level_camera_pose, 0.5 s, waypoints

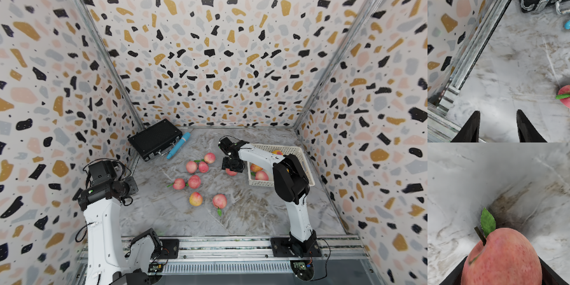R 117 755 430, 3 99 15, 98 0 -18, 69. L -359 615 253, -25 87 42, 86 -1 51, 40. Camera 790, 1 77 64, 100 -2 0
R529689357503599515598500482069 L410654313475587542586499551040

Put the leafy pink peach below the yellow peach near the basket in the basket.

R533666357503599514599499484048
